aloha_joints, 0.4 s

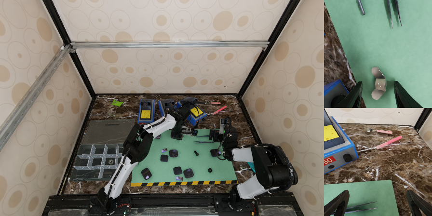R joints 4 90 24 36 8 0, 383 -311 62, 86 -10 -50, -8 -99 6, 91. L joints -42 136 115 -53 3 63, 375 -65 28, 14 -23 -96, -94 27 -20, 51. Camera -118 64 898, 63 -2 -77, -2 -100 1
[-0.737, 2.375, 2.005, -0.924, 0.057, 1.099, 0.56, 0.064, 1.575, 0.420, 0.630, 0.140, 0.000, 1.00]

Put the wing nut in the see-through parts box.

[-0.736, 2.366, 1.968, -0.900, 0.037, 1.085, 0.56, 0.064, 1.575, 0.420, 0.630, 0.140, 0.000, 1.00]
